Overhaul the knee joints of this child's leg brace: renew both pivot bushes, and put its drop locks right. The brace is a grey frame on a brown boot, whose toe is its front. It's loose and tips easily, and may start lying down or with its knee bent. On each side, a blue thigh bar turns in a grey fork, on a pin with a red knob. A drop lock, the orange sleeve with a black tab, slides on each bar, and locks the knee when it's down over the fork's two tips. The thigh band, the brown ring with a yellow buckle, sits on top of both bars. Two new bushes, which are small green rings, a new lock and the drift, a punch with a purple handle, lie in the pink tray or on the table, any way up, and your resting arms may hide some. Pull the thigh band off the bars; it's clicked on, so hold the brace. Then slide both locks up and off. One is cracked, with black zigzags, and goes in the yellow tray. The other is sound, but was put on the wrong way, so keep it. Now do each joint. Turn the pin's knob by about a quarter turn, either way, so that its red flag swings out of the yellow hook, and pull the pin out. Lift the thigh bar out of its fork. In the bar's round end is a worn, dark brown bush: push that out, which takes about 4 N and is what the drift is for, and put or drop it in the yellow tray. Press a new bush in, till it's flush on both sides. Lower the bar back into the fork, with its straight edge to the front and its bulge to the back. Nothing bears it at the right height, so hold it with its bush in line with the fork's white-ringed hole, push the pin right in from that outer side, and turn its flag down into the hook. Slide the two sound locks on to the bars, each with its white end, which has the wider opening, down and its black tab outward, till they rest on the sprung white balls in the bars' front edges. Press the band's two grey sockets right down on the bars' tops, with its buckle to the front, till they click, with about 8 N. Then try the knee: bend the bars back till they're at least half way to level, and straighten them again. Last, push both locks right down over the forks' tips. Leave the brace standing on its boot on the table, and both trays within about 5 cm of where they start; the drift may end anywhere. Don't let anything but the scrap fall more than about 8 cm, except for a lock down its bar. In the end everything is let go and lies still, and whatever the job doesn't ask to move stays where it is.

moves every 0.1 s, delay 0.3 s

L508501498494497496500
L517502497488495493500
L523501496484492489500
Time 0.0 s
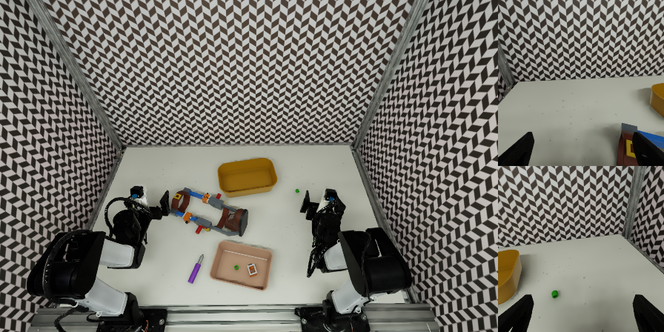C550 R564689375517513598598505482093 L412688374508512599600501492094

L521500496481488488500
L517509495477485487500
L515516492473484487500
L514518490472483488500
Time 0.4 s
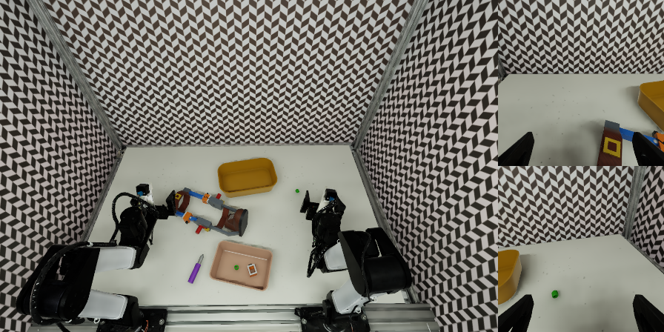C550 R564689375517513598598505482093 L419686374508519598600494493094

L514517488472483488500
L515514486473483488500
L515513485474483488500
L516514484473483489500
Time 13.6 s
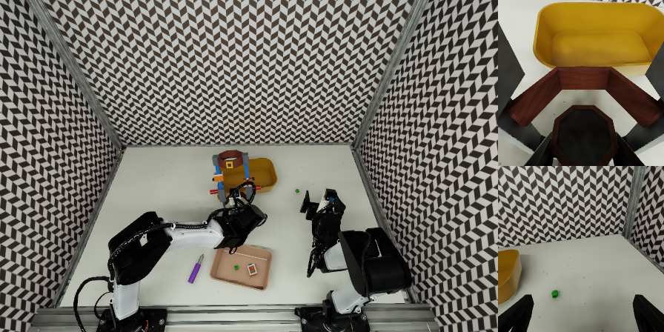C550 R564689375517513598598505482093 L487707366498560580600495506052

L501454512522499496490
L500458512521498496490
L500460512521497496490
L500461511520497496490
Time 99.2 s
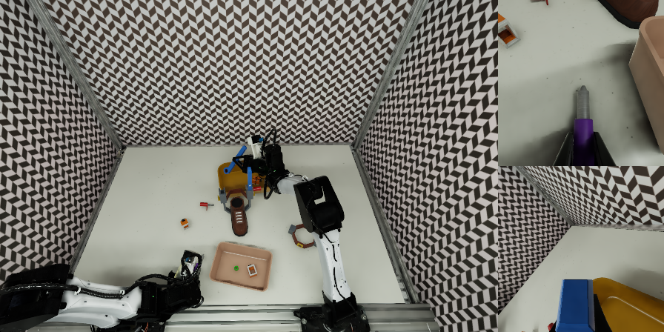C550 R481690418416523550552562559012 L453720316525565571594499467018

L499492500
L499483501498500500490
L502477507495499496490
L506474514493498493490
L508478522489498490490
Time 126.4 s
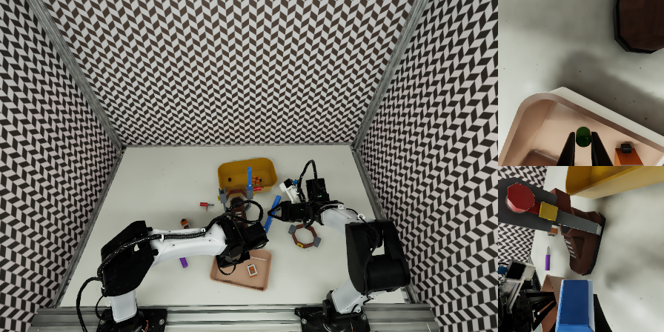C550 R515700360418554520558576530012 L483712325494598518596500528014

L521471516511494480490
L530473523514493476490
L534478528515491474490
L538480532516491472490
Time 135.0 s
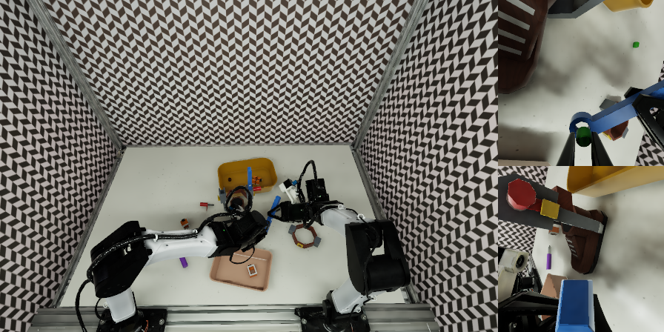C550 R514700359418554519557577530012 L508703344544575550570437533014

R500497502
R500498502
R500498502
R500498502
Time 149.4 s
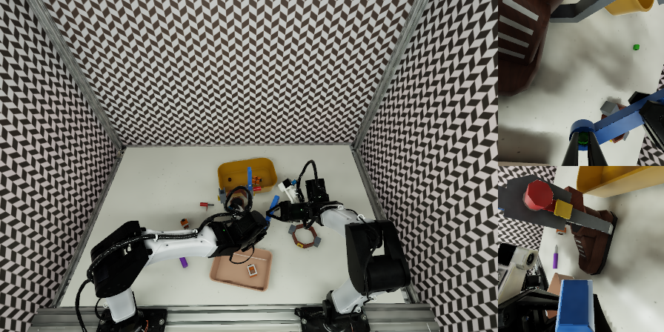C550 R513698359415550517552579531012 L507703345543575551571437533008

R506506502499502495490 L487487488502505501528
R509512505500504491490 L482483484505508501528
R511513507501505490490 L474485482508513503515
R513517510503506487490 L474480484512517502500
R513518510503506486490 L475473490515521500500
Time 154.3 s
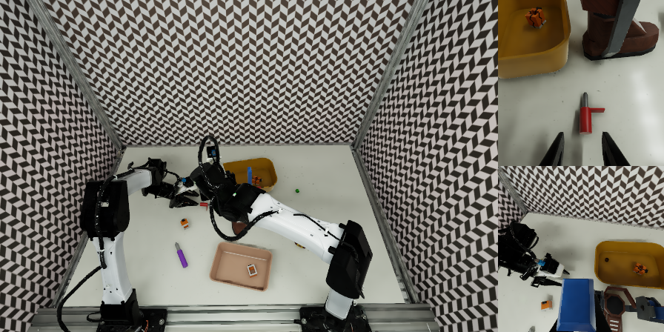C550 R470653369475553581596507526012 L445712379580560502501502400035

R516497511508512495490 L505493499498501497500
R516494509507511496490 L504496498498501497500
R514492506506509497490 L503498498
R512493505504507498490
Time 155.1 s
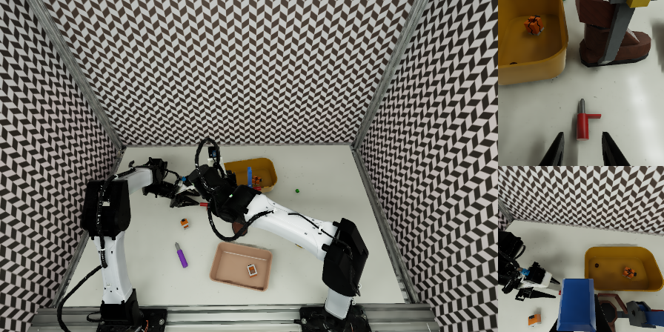C550 R473654373485548586599502516012 L446710379582557500500499400035

hold
hold
hold
R501501499 L502507501
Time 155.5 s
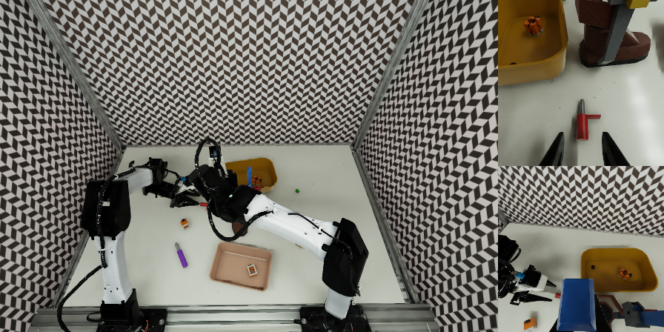C550 R474654373487547587599501514012 L446710378582557499500499400035

R501504498500501500490 L506515501501499501500
R501503498 L507520501
L508524500
L505523501499497501500
L503520501499497501500
L502517501499497501500
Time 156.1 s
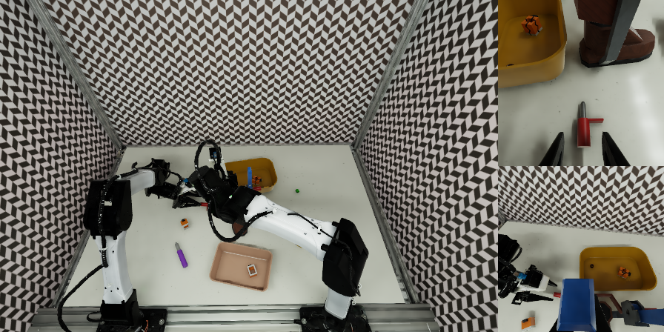C550 R475655373488547587599499514012 L448713379582557500499501400035

L502515501
L501513500
L500510499
L499507498
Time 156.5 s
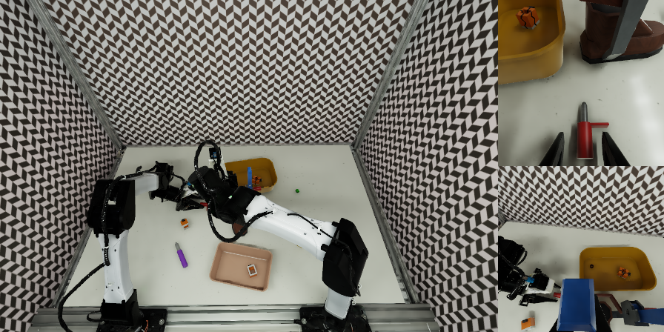C550 R474655373488547588599499513012 L450718379582557501500501400035

L498506498
L498506497
L498505498
L498504499499499501465
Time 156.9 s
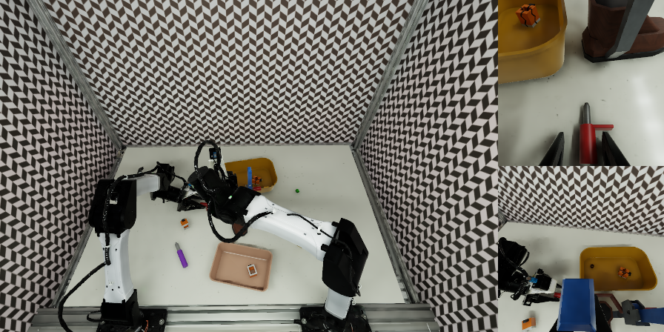C550 R474655373488547588599500513012 L451719380582557501500501400035

L498502500500499501465
L498502500500500501486
L498502500500500502487
L498502500500500502487
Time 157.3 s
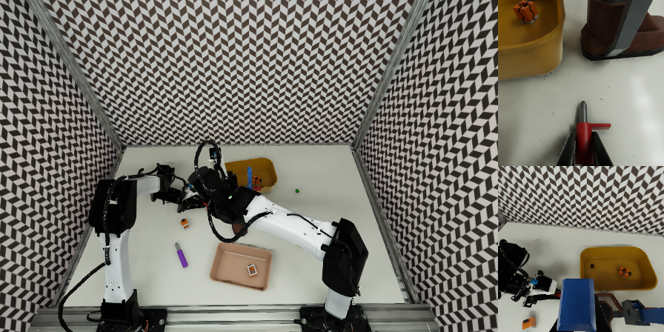C550 R474655373488547588599500513012 L451720379582557501501500400014

L499502500
L498502500
L497489500500499501490
L496476500499498501490
L495462497496497499490
L495448494494496497490
L496439496495495495490
L496434493494494492490
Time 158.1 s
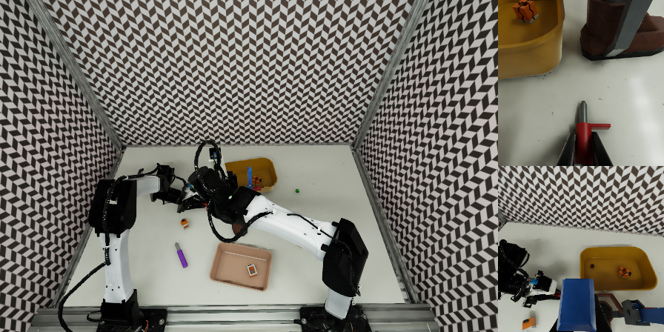C550 R474655373488547588599500513012 L450720378582557500502498400014

L496433488492494490490
L497434483489494488490
L503436480488494487490
L509439480488494486490
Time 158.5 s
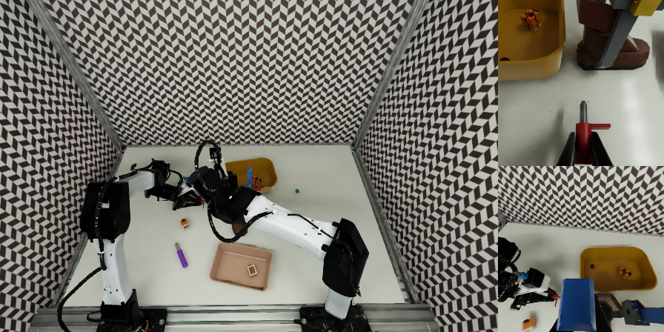C550 R475654373488547588599500513012 L448709375582558500506490401014

L512444481489494486490
L516454484490495487490
L519463487491496488490
L521469490493497489490
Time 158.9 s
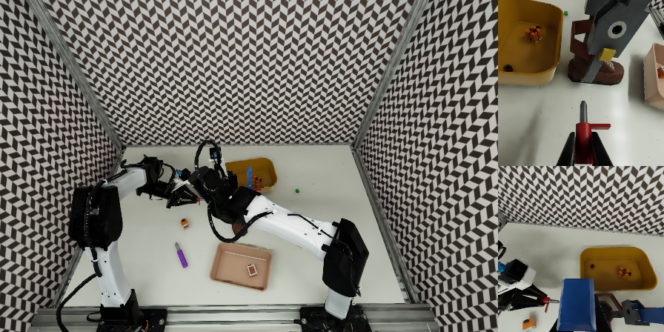C550 R475654373488547588599500513012 L448697371585553499512478403014

L518472494496498490490
L515472498500499491490
L514473501502499491490
L515474501503500492490
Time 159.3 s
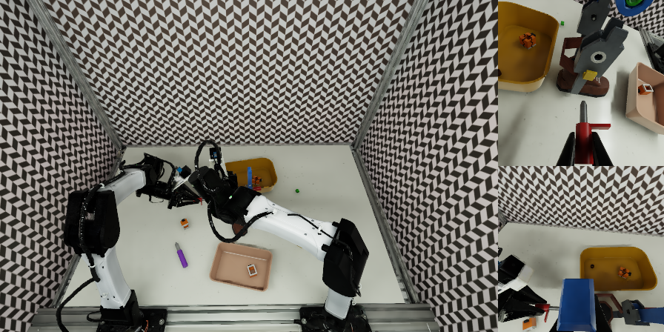C550 R475654373488547588599500513012 L451692367587549497515467407014

L516474500504500492490
L515474500504500492490
L513474500504500492490
L509474501505501492490
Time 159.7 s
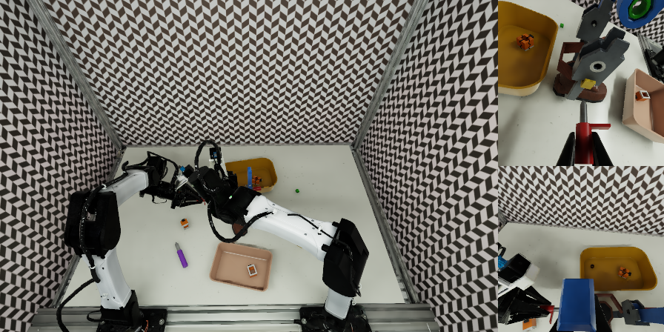C550 R475654373488547588599500513012 L454692367588548497516463408014

L507475500505501493490
L506475499505501493490
L506475499505501493490
L506475499505501493490
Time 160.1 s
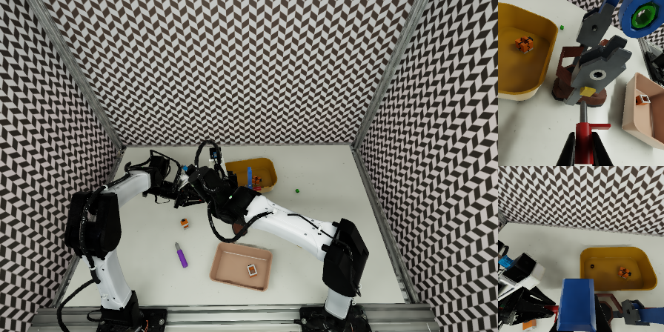C550 R475654373488547588599500513012 L456691367588547497517463409014

L506478499505502493490
L504486499503501495490
L502495499501501497490
hold
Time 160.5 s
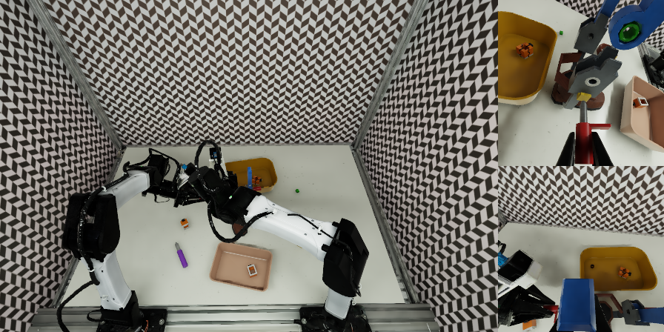C550 R475654373488547588599500513012 L457688367589545498516464408014

hold
hold
hold
hold
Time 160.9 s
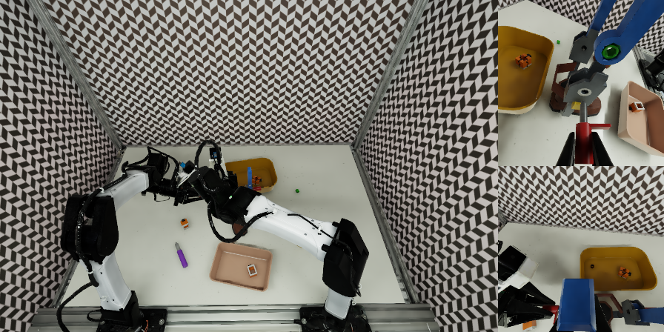C550 R475654373488547588599500513012 L458685367591541498514466407014

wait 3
R500503500 L501501501
R500505501 L503501501
R499506501 L505500501
R499505501 L506500501
R499505501 L506500501499499501490
R499507501 L506499502
R500508503 L504499503
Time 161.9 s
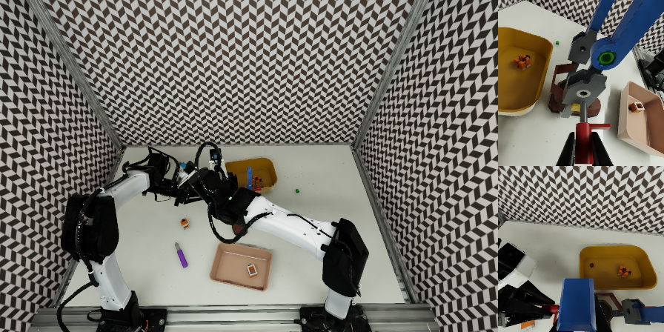C550 R475656372489547587599500513012 L459685367591541498513466407014

R501509504 L502499503
R501512505 L500499503
R501514505501500501490 L500499502
R500516504 L500499502
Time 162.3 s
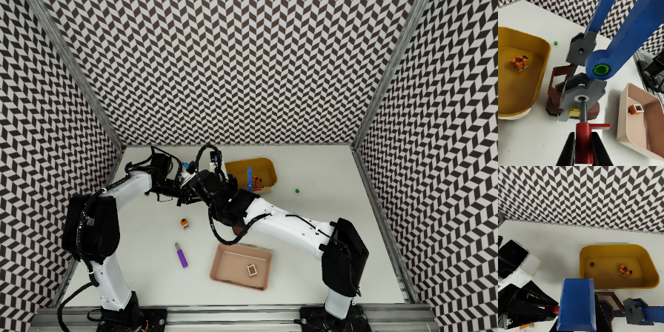C550 R475658372488547588599500513012 L461685367591541497513465407014

R500517503 L500499502
R500511504 L499499502
R499511502
R498511501
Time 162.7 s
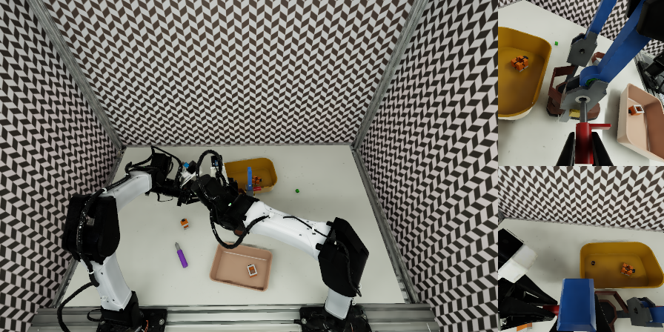C550 R474663373488546588599501513012 L461685367591541498513465407014

R498512501
R499514501
R499515501
R499513502 L501499501
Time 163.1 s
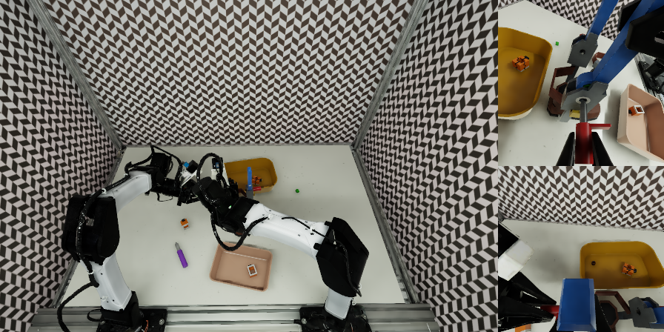C550 R475665373488545588599501513012 L461685367591541498514465407014

R499511502 L502499501
R499509502 L504499501
R499509502 L504499501
R499509502 L503499501
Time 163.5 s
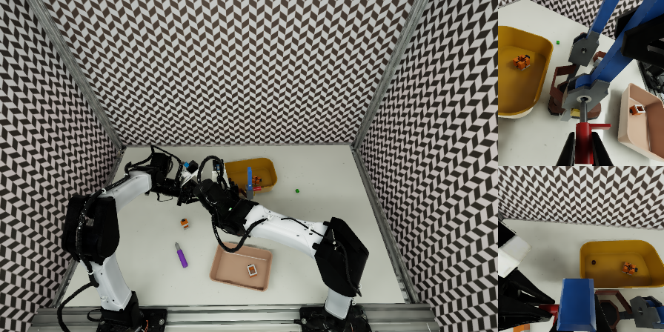C550 R475666373488545589599502513012 L461685367591542498514465407014

R499509501
R499509501
R498509501
R499509501
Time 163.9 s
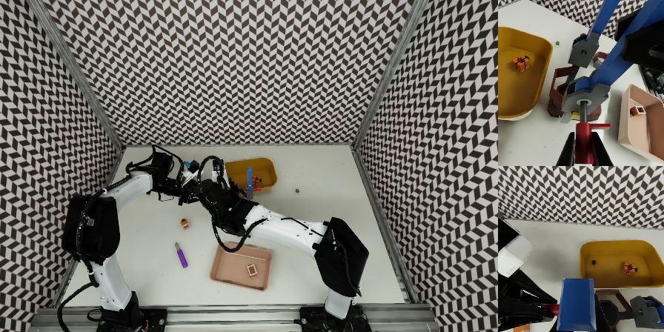C550 R475666373488545589599502513012 L462685368591542498514465407014

R498508501
R498507500
R498502500
hold
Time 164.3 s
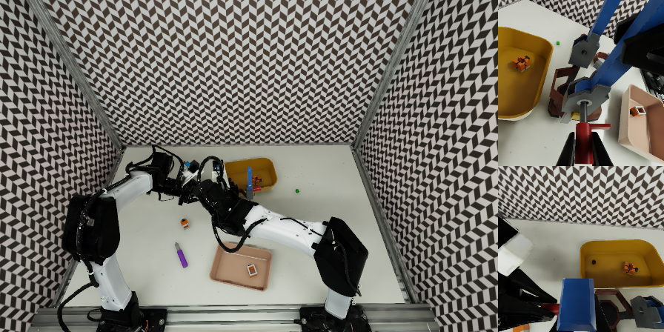C550 R474667373488545588599501513012 L462685368591542498515465407014

R500498500
R499498500
R499498500
R499498500
R499498500
R499498500
R499498500
R499498500
R499498500
R499498500
R499498500
R500498500
R500498500
R500498500
R500498499
R500498500
R501498502
R502499503
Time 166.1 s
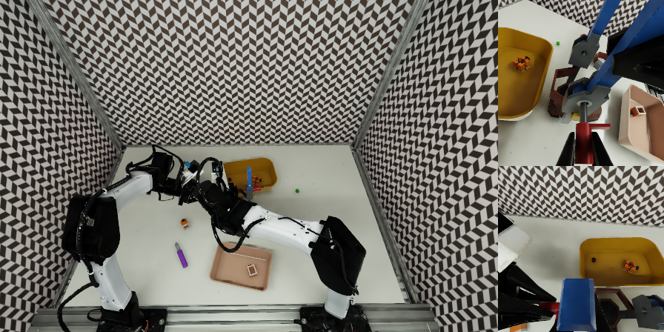C550 R474669373488546588599500513012 L462685368591542498514465407014

R499499501 L502500500
R497499500 L504501500
R496499499 L505501500
R496498500 L506501501501499500490
R495499500 L507501501
R494499500 L508501502
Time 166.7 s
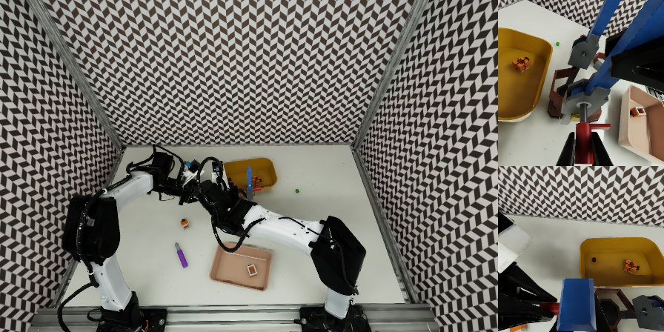C550 R474669373488547588599501514012 L462685368591542498514465407014

R494500500 L507501502503500500490
R493500500 L507501502503500500490
R492500500501500501514 L507501501504500500490
R491500499 L507501501504500501490
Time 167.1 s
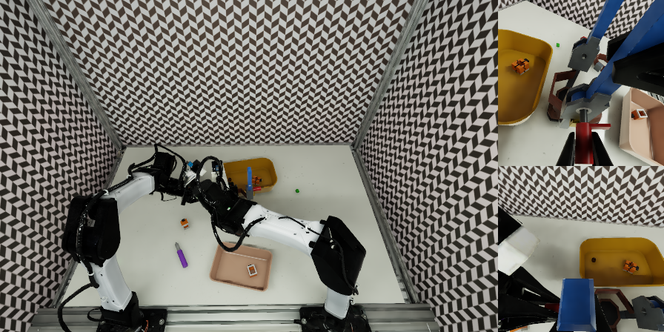C550 R474669373488547588599500514012 L464685368591542499515466407014

R491500499 L507501501505500501490
R494502499501501501489 L507502501506500501490
R496503500501501500488 L507501501507500501490
R495503500500501500493 L508501502508500501490
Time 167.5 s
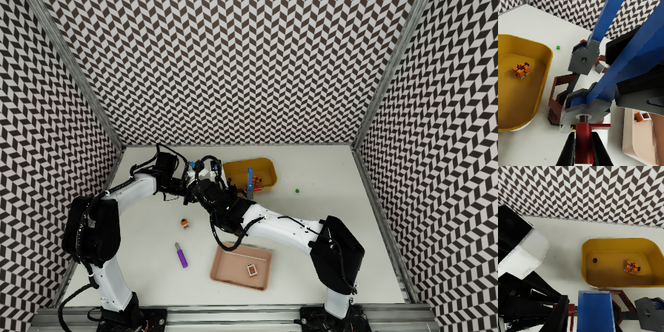C550 R473668373487547587599501514024 L466685368591542500515469406014

R493503500 L511501502509500501490
R493503500 L512501503510500501490
R493503499 L513501503512501502490
R493503498 L513501503513501502490
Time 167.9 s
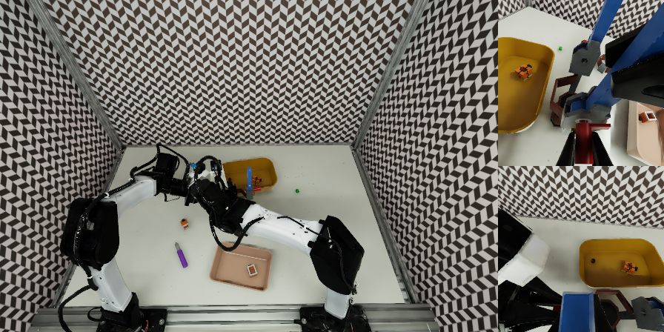C550 R474668373489546588599499512013 L467685368590543503516473405014

R493503498 L512501503511501501490
R492503497499498502500 L511501502509501501490
R492503497499497502500 L511501502506502500490
R492503497499497502500 L511501502505502500490
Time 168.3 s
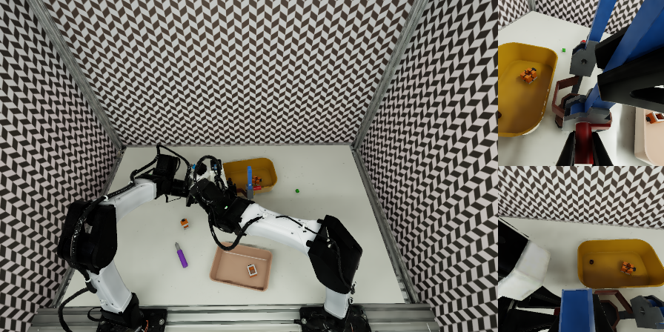C550 R474668374491546589599499510013 L468685369590544507517480404014

R491503497499497502500 L511501502505502500490
R491503497499497502500 L511501502505502500490
R492503497499497502500 L511501502505502500490
R491503497499497502500 L511501502505502500490
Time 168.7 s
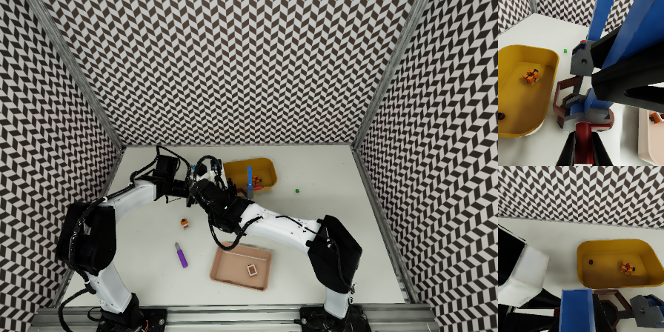C550 R474668374492545589600499510013 L468685369589544508518483403014

R495502498500497502500 L505501502502501500490
R499502499501497503500 L498501502500500500490
R501502499502496503500 L499501501
R503502499502496503500
R505500498501496501500
R505500498
R505501498
R505500498
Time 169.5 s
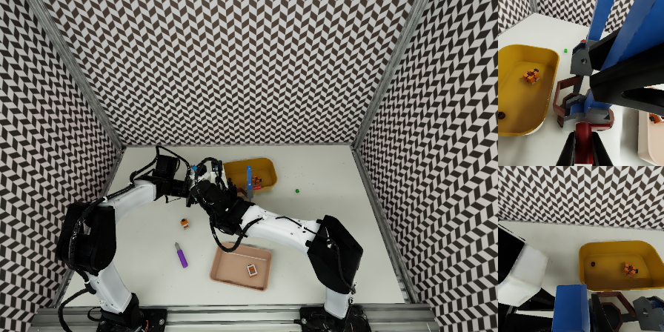C550 R474668374490543590599501511013 L467685369589544509518482403014

R505500498500498500515
R505501498500499499515
R506499500500500499508 L500501502
R508495502501503498500 L499501502
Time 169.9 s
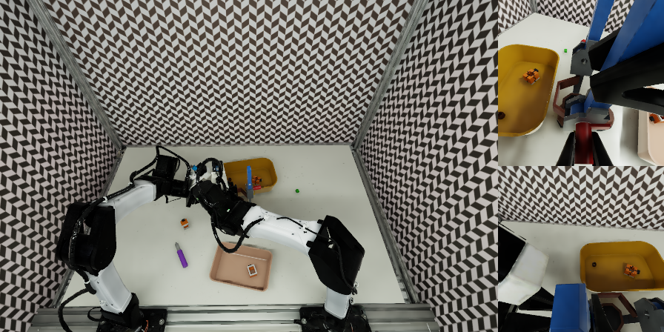C550 R474668374487543589599502513016 L468685369589544508518482403014

R508493502502503499500 L499501502
R507494501502503499500 L499501502
R507492491501503498500 L499501502
R507491481501503498500
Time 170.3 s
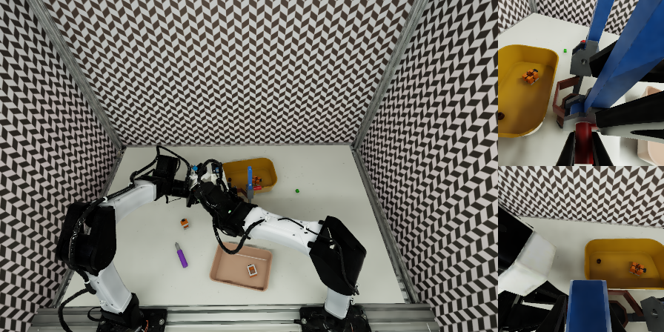C550 R473670373484545588599503517028 L468685368589544508518482403014

R508486470499502498500 L501501502507501501490
R508484461498501498500 L503501502513502502490
R509491471497502498500 L502501502513502502490
R512492472497503497500 L502501502516502502490
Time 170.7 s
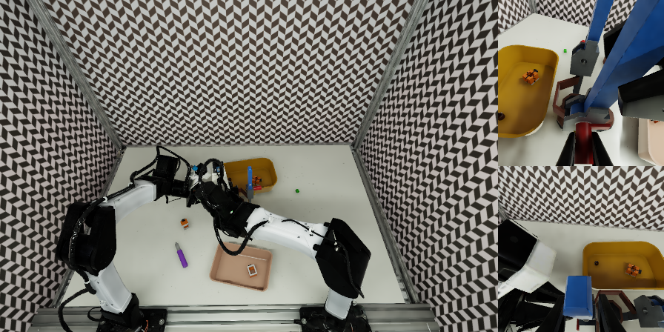C550 R474666371484543589599503516028 L468685368589544508517483403014

R513493471495503495500 L501501501520503503490
R510493473496503496500 L501501500518502503490
R509488474497502497500 L501501500521502504490
R510486478497503498500 L502501501524503504490
